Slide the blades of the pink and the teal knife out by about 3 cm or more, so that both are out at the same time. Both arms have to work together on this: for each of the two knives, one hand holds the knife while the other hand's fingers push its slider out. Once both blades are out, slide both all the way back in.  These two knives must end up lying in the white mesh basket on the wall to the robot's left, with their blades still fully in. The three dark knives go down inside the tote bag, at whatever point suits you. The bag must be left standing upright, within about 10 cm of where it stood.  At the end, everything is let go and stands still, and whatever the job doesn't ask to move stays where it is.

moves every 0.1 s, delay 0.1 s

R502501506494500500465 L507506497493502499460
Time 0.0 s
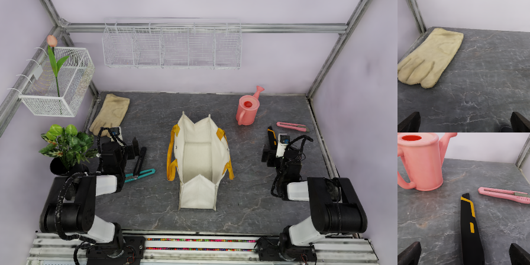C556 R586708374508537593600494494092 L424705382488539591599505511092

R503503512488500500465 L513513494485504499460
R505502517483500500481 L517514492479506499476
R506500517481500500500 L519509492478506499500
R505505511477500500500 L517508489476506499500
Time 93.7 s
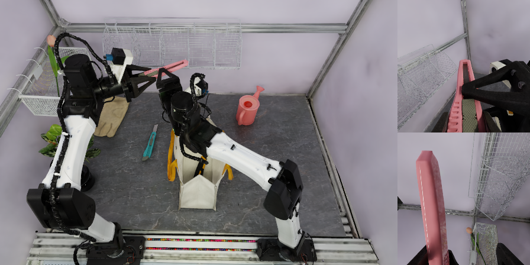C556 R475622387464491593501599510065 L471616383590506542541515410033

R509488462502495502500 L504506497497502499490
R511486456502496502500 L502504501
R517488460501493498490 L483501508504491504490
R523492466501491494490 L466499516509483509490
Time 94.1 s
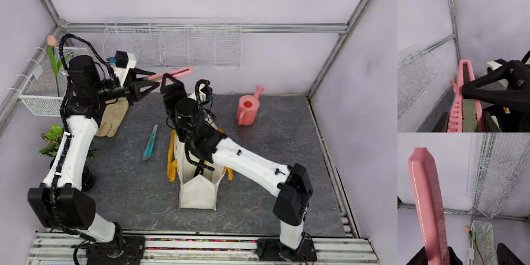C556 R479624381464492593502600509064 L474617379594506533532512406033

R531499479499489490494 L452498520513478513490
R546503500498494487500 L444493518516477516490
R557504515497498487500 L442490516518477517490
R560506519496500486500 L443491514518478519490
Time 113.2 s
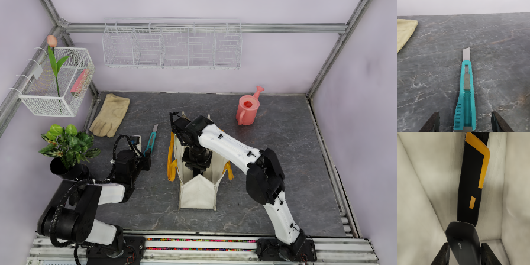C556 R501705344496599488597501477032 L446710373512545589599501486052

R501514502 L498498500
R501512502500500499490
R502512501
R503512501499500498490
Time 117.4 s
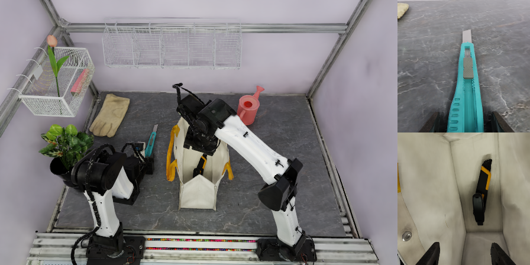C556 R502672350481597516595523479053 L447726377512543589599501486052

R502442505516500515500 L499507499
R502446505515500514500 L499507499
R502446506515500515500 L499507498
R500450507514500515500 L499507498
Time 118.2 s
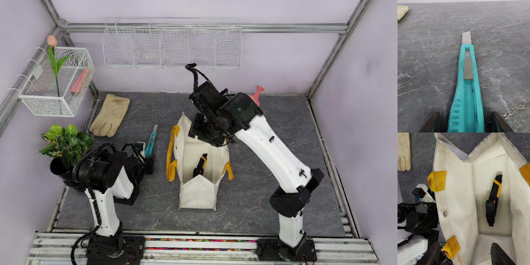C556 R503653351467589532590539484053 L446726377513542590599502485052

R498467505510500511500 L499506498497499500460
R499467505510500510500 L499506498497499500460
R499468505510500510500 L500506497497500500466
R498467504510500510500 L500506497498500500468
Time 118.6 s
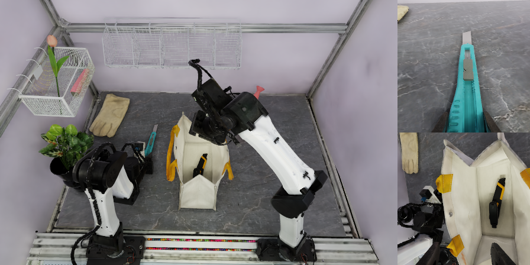C556 R504649351464587535589543485053 L446726377513542590599502485034

R499467504510500510500 L500506497498500500467
R499467504510500510500 L499506497498499500467
R499469504509500510500 L499506497
R499471504509500509500 L500505497
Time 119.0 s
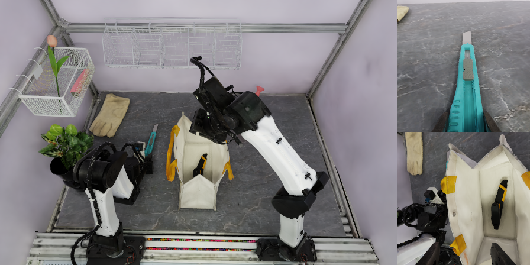C556 R504647352463585536588545486053 L446726377513541590599502485034

R498473503508500509500 L500505497
R498474503508500509500 L500505497
R498474503508500508500 L500504497
R498474503508500508500 L500504497
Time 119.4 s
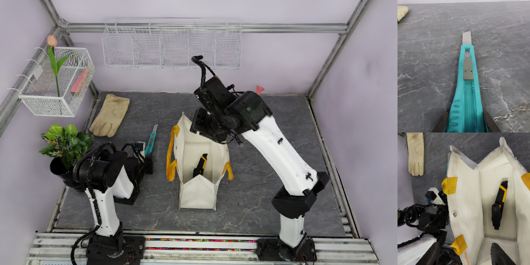C556 R504646352462585537588546486053 L446726377513541590599502485034

R498478502507500507500 L500504497
R498485502505500505500 L500504497
R498493502503500503500 L499504497
R497501502 L499504497
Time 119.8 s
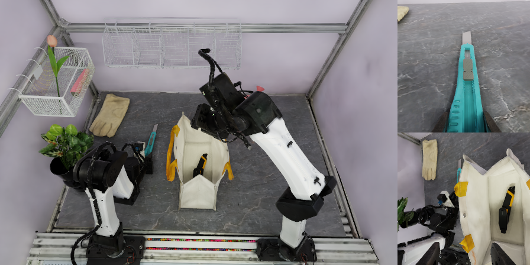C556 R504639352456579543584553490053 L446726377513541590599502485034

R498506502 L499504497
R499507501 L500504497
R499507500 L499504497
R500505500 L499504497
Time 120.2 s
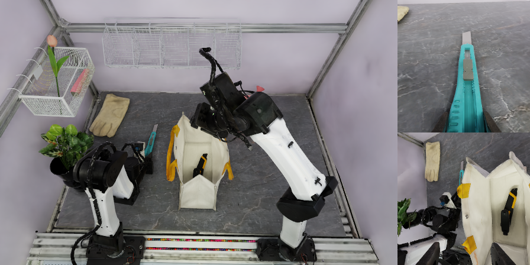C556 R503639353455578544584553490053 L446726377513541590599502485034

R499505500 L499504497
R499504500 L500504497
L499504497
L499504498
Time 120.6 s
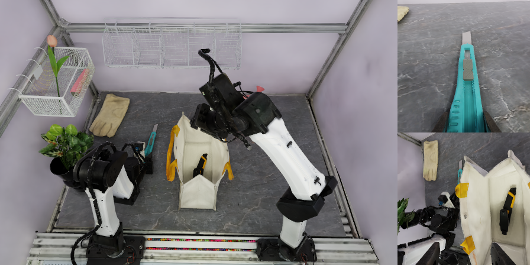C556 R503640353456579543584553490053 L446726377513541590599502485033

L499504498
R501496503502500501513 L500489499
R502491506504500503513 L500474500498500499490
R502491506504500504507 L500471500
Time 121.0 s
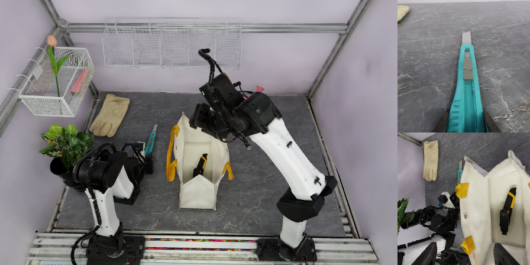C556 R503640353456578544584553490062 L446726377512543589599501486033

R504488507505500505500 L503459504503503497490
R506482505506500506500 L507447510509505495490
R506477505507500507500 L510435514513507493490
R505476504508500508500 L513423519518509490490
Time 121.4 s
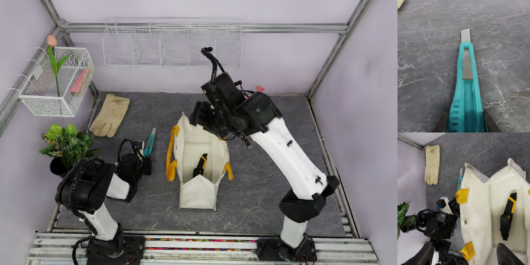C556 R504640356455576546584554491066 L446724373513553584599499485033

R504481502506499506500 L513428523521508491490
R504483502506499506500 L515420525524509490490
R502485502504499505500 L513429524523507492490
R502488500503499504500 L510431524524506494490
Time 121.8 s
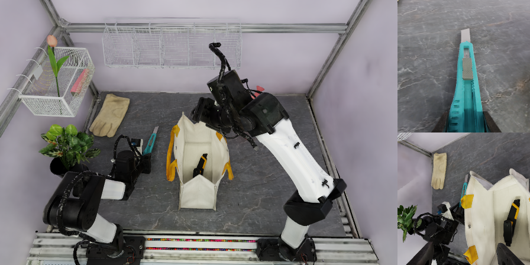C556 R505636357453572551581558494066 L448718372520553582598493481033

R502485500504499505500 L512420526527507492490
R501486500504499505500 L510424525526506493490
R502487499503499505500 L509424526527505494490
R502488498502499504500 L508429526527504495490
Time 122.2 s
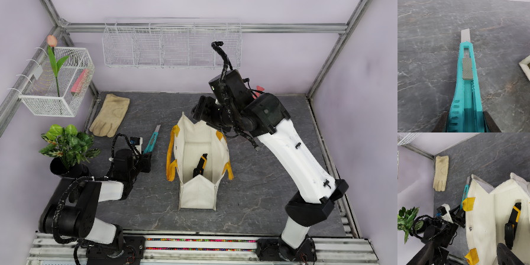C556 R506635358452570552581559495066 L449715372524552582597488478033

R503486499503499505500 L510420524528507493490
R502487499503499505500 L509421524528506494490
R502487498503498504500 L509421524528506495490
R501488497502498504500 L508427524527505496490
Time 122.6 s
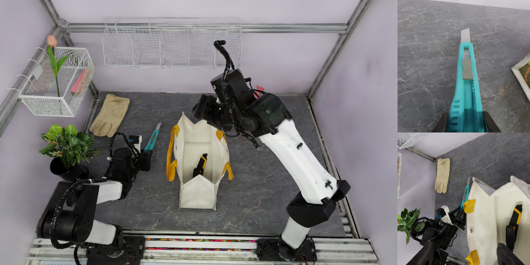C556 R506635359452569554580560495066 L450711372528549582596485476033

R502486499503498505500 L510418521528507493490
R502486499503499505500 L509419521528506494490
R502487498503499505500 L508419522528505495490
R501488496502498504500 L507426522527505496490
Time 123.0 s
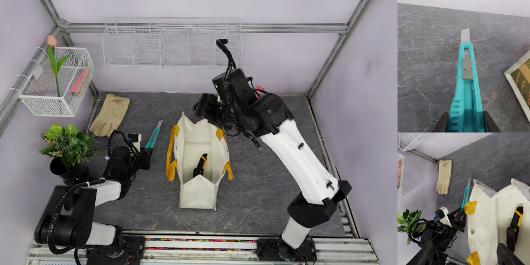C556 R506634360451568555579561496066 L451708372531547583595483474033

R502486498503498505500 L510418520528507494490
R502486498503498505500 L509419519528506494490
R502487498503499504500 L509419520528506495490
R501488496502498504500 L507425519528505497490
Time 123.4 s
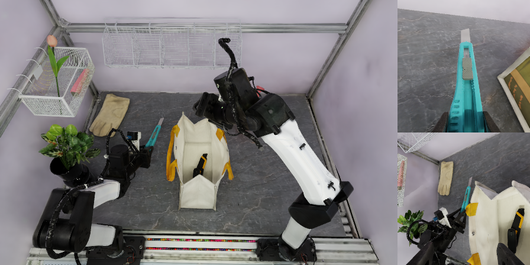C556 R507633360450566556579562497066 L453705373535544583594480472033

R502486498504498505500 L510416516529507495490
R502487498503498505500 L509417516528506495490
R502487498503499504500 L508418516529505495490
R501487497503499504500 L506424517528504497490
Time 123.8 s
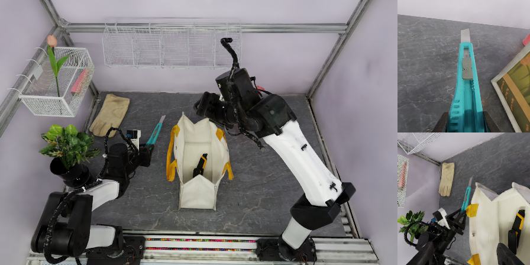C556 R507632360449565556578562498066 L454701373538542583592478469033

R501485499504498505500 L509416514529507495490
R501485499504498505500 L508416514529507495490
R502486498503498505500 L507417514529506496490
R501488497502498504500 L506423514528505497490
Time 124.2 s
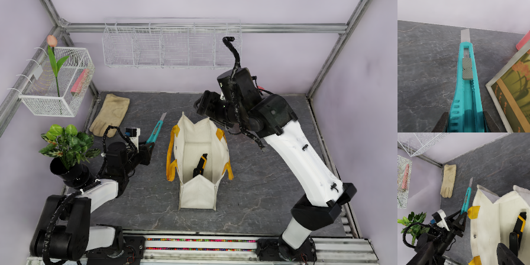C556 R507631361449564558577563499066 L455698374541539583591476467033

R501490496502498503500 L505429513526504498490
R502487498503499505500 L509416512528506495490
R502487498503499505500 L508415512529506495490
R502488498503499504500 L507422511528505496490
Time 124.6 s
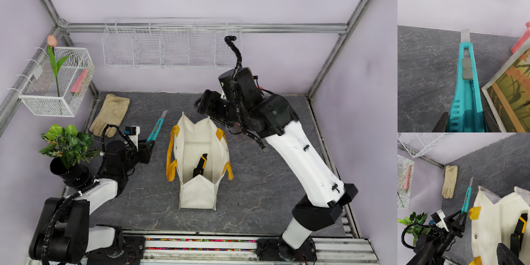C556 R508631361448562558577564500066 L456693374543535583590474464033

R501487501504499505500 L509426506525506495490
R502487503505499505500 L513421503525508494490
R502489502504499504500 L512422503525507495490
R502486503505499505500 L514415501526509494490
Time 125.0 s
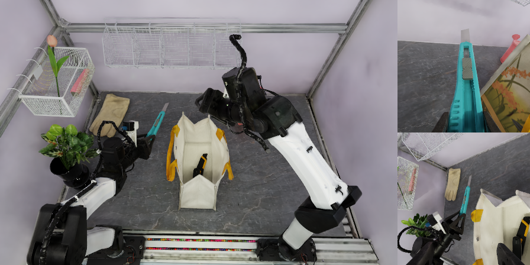C556 R508629362447560560575566501066 L458684375548528583587473459033

R502485503506499506500 L518416499525510493490
R502487502505499505500 L516426499522509495490
R502486503505499506500 L519422497523509494490
R501484504506498506500 L522419494524510494490
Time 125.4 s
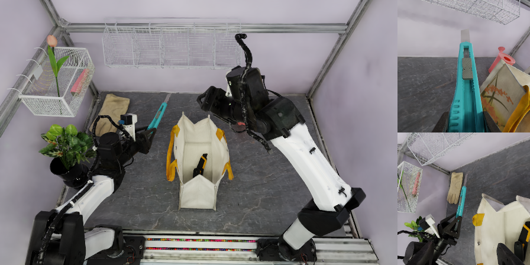C556 R509627363446556562573568503066 L461674376553520582583470453033

R501487503505498505500 L519426494523508495490
R502485504506498506500 L522422493524509494490
R502484505507499507500 L525421492524509494490
R502485503506499506500 L521427493523508495490
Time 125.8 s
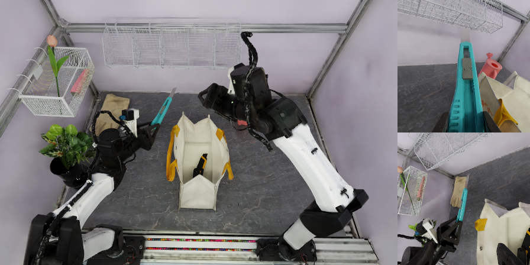C556 R510626365444552565571570506066 L466666375559514579579469447033

R501484502505499505500 L517430493523506495490
R502482504507498506500 L519431492522506494490
R504482507508499507500 L525426491523507493490
R504484505507499507500 L521429492523506494490
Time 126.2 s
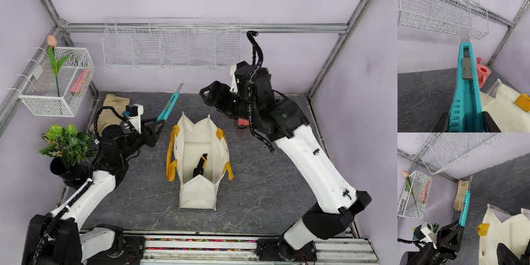C556 R511624367443547567569572508066 L473659374565510576574468441033

R502482506508499507500 L520431493523505493490
R501480507509498508500 L522433494522505493490
R500481511509498508500 L527431493523505492490
R500483512509499508500 L529428491524505491490
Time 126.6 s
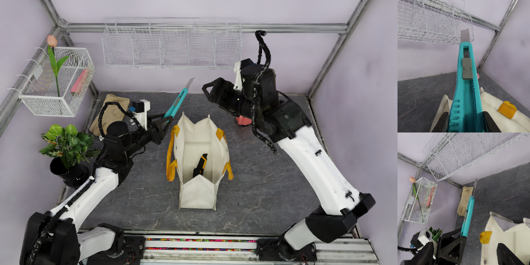C556 R513622370441541570566574512066 L481652373570505571569468435033

R498484508508498507500 L520432492523503491490
R496487506506498505500 L514435493522502491490
R495486504505498504500 L512437493522501491490
R495487504505498504500 L511437492522501491490
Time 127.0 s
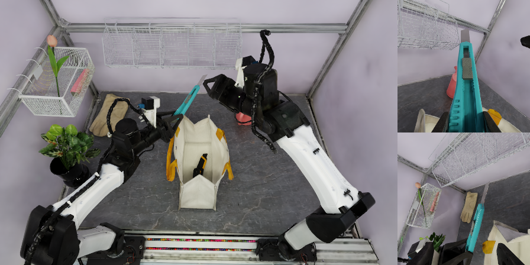C556 R513621374440535572563576515066 L489648371573502568565468431033

R495490505504498503500 L511438491522502491490
R495492505504498503500 L507439492522501491490
R495495505503499502500 L504441492521500491490
R494497507502499502500 L501443492521500491490
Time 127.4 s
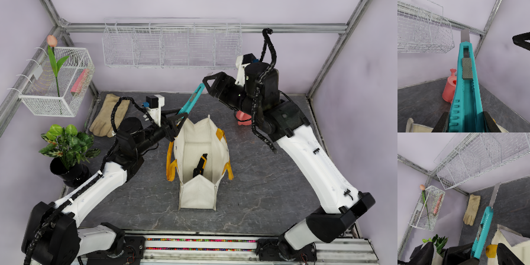C556 R513619374439532573562577518066 L493645371575500567563468429033

R492500508 L499444492520500491490
R491502510 L498444493520500491490
R491502510 L498445492520500492490
R492499507 L498445492520500492490
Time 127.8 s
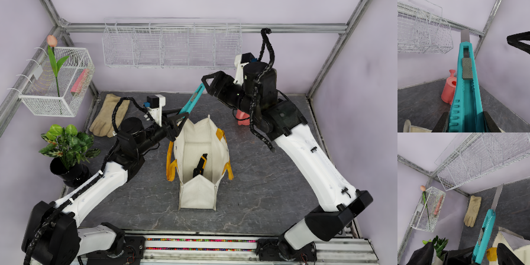C556 R511620376439532573562577518066 L493645371575499567563468429033

R495495504502498502500 L498449492519500492490
R496492502502498502500 L498458492517500493490
R496491502502499502500 L497467493514500495490
R497492502502499502500 L497474494511500496490
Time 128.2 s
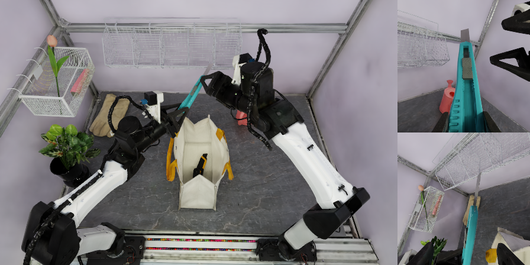C556 R511621377440532573562577518066 L494637371574490566561472426033

R497492502502499502500 L498480494508500497490
R497495501 L498485495506500498490
R497497501 L499492497504500499490
R498498501 L500498500
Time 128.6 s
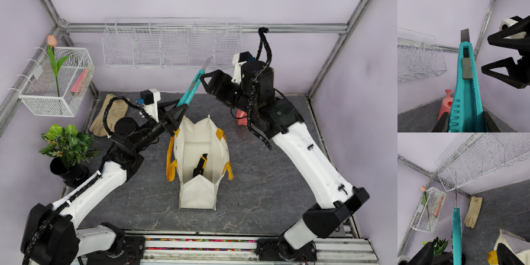C556 R510619377439530573561577519066 L493631369574482565560475424033

L501502501
L501504501
L501505502
L501505502
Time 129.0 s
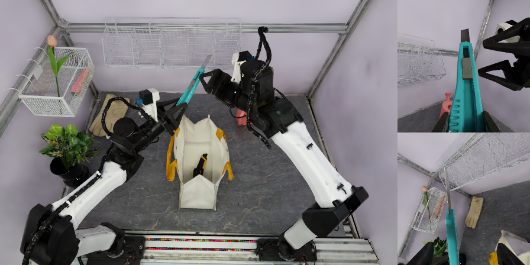C556 R510619378438530573560577520066 L493630369574480565560476424033

L501505501
L501505501
L501505501
L501505501
L501504501
R499501503 L501504501
R496502506 L501504501
R492504514 L500503501
R488507520 L500503501
R488509520 L500502501
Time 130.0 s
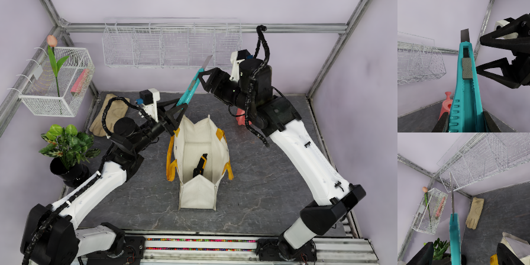C556 R509619380438529573560577520066 L493630369574481565560476424033

R491509516 L500502501
R496504509 L500502501
R499498504 L500502501
R500496502
